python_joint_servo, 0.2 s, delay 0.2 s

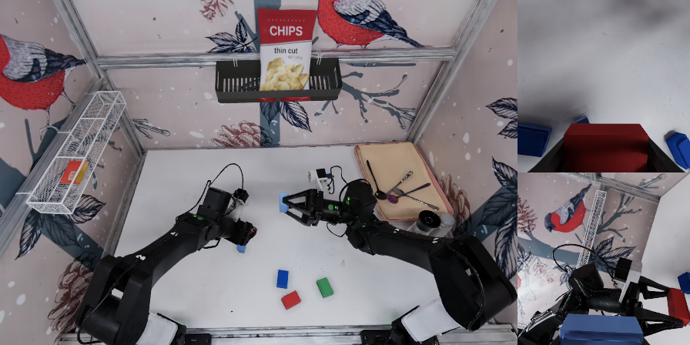R joints 26 89 41 46 -53 75, 298 -11 238, 18 98 1, 21 -3 -98, 63. L joints -23 83 49 -21 18 1, 306 113 95, 37 -49 -79, -55 -80 24, 63. Camera -121 61 885, 64 0 -77, -2 -100 -2
right.servo_j([0.447, 1.545, 0.723, 0.798, -0.918, 1.317])
right.gripper.move(0.063)
left.servo_j([-0.405, 1.456, 0.851, -0.359, 0.310, 0.009])
left.gripper.move(0.063)

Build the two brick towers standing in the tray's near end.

right.servo_j([0.452, 1.561, 0.733, 0.840, -0.924, 1.325])
right.gripper.move(0.022)
left.servo_j([-0.335, 1.422, 0.701, 0.375, 0.664, -0.752])
left.gripper.move(0.023)
